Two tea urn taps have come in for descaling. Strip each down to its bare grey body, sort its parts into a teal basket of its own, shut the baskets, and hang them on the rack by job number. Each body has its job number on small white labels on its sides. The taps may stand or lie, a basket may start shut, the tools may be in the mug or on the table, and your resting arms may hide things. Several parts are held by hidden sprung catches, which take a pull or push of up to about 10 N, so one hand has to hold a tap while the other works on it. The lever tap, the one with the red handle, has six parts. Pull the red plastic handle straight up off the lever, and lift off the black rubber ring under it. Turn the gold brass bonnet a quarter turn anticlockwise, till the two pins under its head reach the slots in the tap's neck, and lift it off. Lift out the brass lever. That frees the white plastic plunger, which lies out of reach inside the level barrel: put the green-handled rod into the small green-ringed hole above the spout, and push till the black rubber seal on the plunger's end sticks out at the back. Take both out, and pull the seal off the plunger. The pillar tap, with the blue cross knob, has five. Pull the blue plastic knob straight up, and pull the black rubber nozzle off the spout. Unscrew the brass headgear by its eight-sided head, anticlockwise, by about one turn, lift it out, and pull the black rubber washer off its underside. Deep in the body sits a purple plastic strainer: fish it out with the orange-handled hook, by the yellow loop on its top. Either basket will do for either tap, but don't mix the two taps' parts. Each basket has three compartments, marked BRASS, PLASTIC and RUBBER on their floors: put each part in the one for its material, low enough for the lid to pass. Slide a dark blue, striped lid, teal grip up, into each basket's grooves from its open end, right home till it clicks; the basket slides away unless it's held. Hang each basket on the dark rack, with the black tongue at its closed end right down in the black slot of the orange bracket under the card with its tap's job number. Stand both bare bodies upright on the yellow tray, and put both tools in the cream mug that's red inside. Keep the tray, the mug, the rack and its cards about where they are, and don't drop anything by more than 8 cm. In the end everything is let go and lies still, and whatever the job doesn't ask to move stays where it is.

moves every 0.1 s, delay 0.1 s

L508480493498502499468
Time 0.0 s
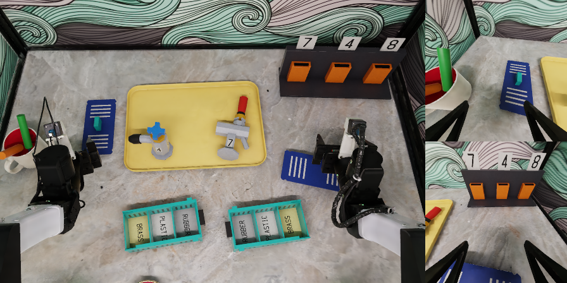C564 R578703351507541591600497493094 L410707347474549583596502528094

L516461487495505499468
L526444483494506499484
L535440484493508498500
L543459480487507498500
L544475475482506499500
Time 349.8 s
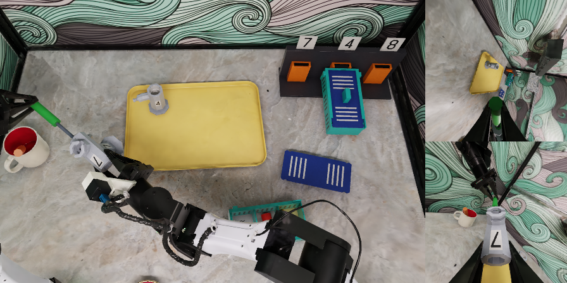C564 R442673324426496567558447562036 L405667352565550557539413530018

L507497496
L510498495
L516502490497501497490
R499499500 L522506485493502495490
R499498500 L527507482490502494490
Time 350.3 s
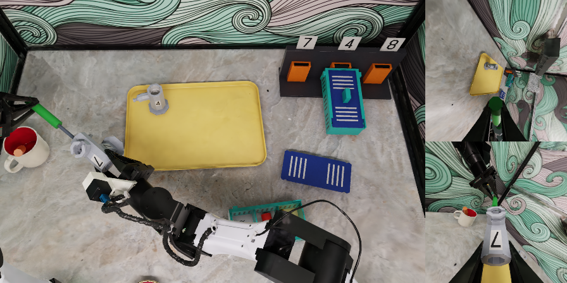C564 R442673325426497567558447562036 L406666352563548560541413526018

R499496500 L531508478489503493490
R498494500 L531507479489504492490
R498493501 L535507477488505490490
R499491501 L538508475486505488490
R498491501501500503490 L541509474485506487490
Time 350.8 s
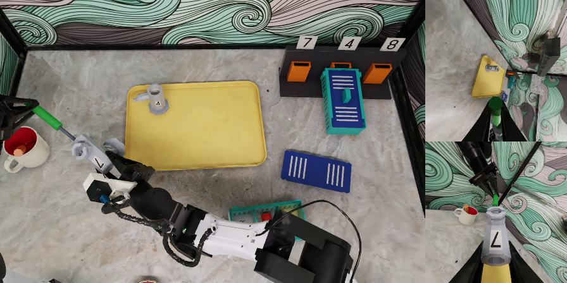C564 R443675324426499567557447562036 L406667351560549564545414524018

R498489501501500504490 L541508474484506486490
R498487502502500504490 L543508473483507485490
R498487502502500504490 L545510471482507483490
R498487502502499504490 L546511469482507483490
R497486502502499504490 L548511467481507482490
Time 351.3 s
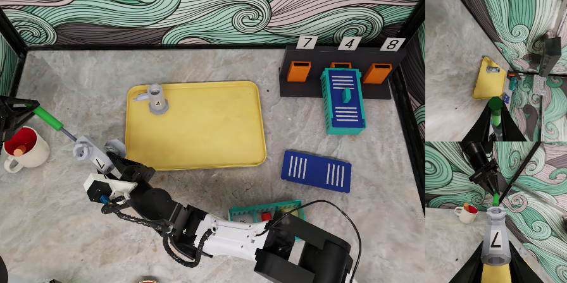C564 R443676324426500568557446562036 L406667350557550566547415523018

R497484502502499505490 L549510468481508481490
R497483502502499505490 L549510468480508480490
R497482502502499506490 L549510469479509479490
R497482502502499506490 L548510469479509479490
R497482502503499506490 L548510469479509479490
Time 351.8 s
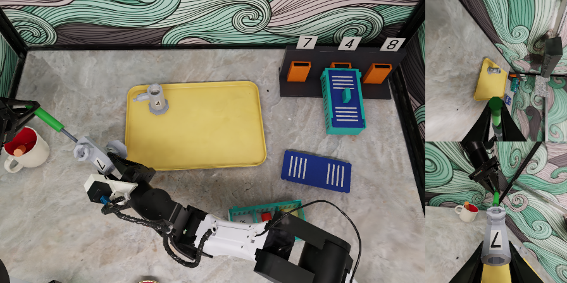C564 R443677324427501568557446562036 L406667350555550567549416522018

R497482502503499506490 L548510469479509479490
R497482502503499506490 L548510469479509478490
R497481502503499506490 L548510469479509478490
R497481502503499506490 L548510469479509478490
R497482502503499506490 L541508475480509479490
R497482501503499506490 L533506481481508480490
R497482501502499506490 L526505487482508481490
R497485501502499505490 L519504493484507482490
R497487501502499504490 L512502498488507485490
R497488501502499503490 L505498503492506488490
R497489501501499503490 L505496502495504490490
